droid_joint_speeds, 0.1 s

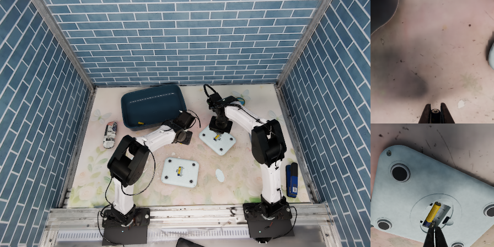R joints 25 123 99 -65 0 46, 378 -137 54, 0 0 -100, -38 -92 0, 0. L joints -37 114 77 -31 -6 -15, 368 46 40, 36 -14 -92, -38 -93 -1, 9. Camera -112 43 980, 51 -1 -86, -4 -100 -1

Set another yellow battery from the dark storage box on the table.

[0.00, 0.00, 0.00, 0.00, 0.00, 0.00, 1.00, -0.01, 0.07, 0.02, 0.02, -0.02, -0.04, 0.98]
